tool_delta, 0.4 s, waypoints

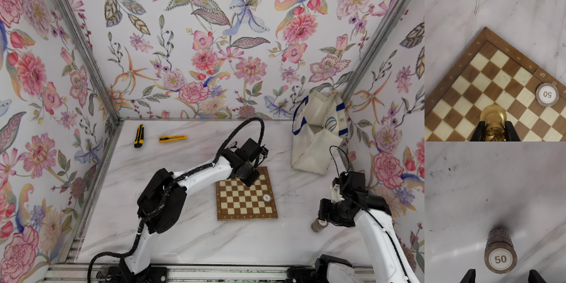R 406 775 305, 9 96 27, 96 -1 -29, 50. L 151 777 466, 40 86 31, 64 -2 -77, 19. Camera 888, 0 77 64, 100 0 0

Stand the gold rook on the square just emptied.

R500500494500500500499 L527533525497495505488
